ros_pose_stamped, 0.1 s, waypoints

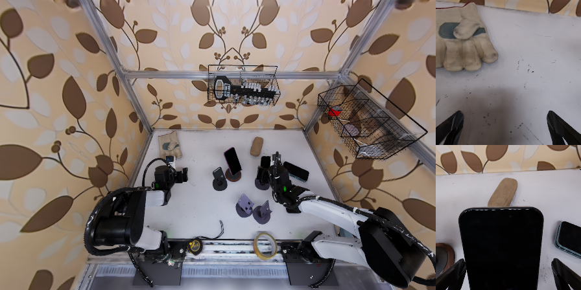R 343 -191 122, 87 -4 -50, -6 -100 -2, 92. L 368 291 61, 84 -10 -54, -5 -99 12, 93. Camera -61 63 802, 64 1 -77, 1 -100 0
right_pose: {position: {x: 0.3434, y: -0.1906, z: 0.1224}, orientation: {x: 0.865, y: -0.028, z: 0.502, w: 0.008}}
right_gripper: {position: 0.0920}
left_pose: {position: {x: 0.3682, y: 0.2909, z: 0.0614}, orientation: {x: 0.878, y: 0.008, z: 0.475, w: 0.062}}
left_gripper: {position: 0.0932}

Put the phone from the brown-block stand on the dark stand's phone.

right_pose: {position: {x: 0.3474, y: -0.1862, z: 0.1284}, orientation: {x: 0.861, y: -0.020, z: 0.508, w: -0.001}}
right_gripper: {position: 0.0930}
left_pose: {position: {x: 0.3683, y: 0.2910, z: 0.0616}, orientation: {x: 0.878, y: 0.008, z: 0.475, w: 0.062}}
